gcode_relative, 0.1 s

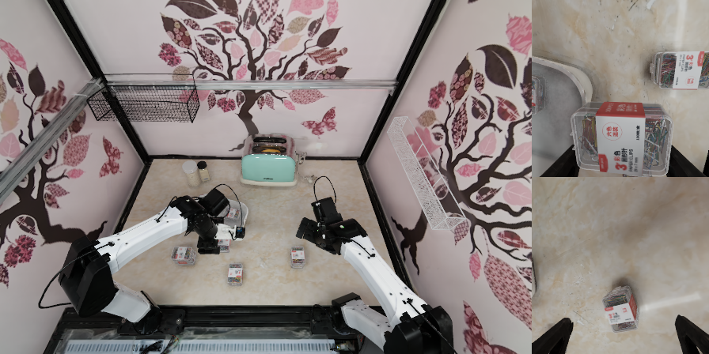R 236 -227 144, 39 12 -91, -33 -90 -26, 93. L 225 107 129, 8 -14 -99, -100 3 -8, 69. Camera -117 -63 890, 64 0 -77, 0 -100 0

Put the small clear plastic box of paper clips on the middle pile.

T1 G91 G1 X0.0 Y0.0 Z0.0 A0.0 B0.0 C0.0 S93.3
T2 G91 G1 X-18.0 Y-5.0 Z0.8 A0.0 B-0.2 C0.3 S50.6
